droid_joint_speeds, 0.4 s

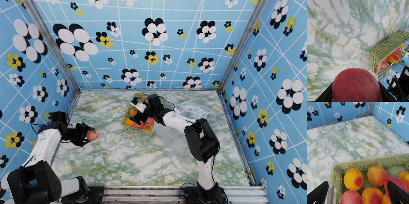R joints 34 114 79 0 -28 -18, 409 66 155, 34 80 -50, 92 -40 -1, 91. L joints 19 73 52 -53 34 -47, 269 299 142, 38 -45 -81, 76 -34 55, 64. Camera -118 -50 904, 63 1 -77, 1 -100 0

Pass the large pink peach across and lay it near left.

[-0.38, 0.74, 1.67, -1.80, -0.05, -0.51, 0.01, 0.56, -0.46, -0.40, 0.09, -0.16, -1.01, 0.36]
